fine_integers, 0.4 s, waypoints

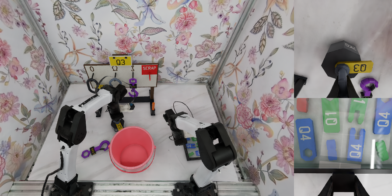R 248 -260 39, 2 -31 -95, -100 -10 1, 31. L 364 121 86, -1 1 -100, -90 -44 1, 11. Camera -130 -55 880, 64 0 -77, 0 -100 1
24762,-25986,3886,21511,-19455,3383,3051,36386,12127,8611,-26610,16615,305,1071

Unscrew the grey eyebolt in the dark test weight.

24769,-28986,11886,20820,-18787,4491,2708,36386,12127,8811,-31262,2300,243,608
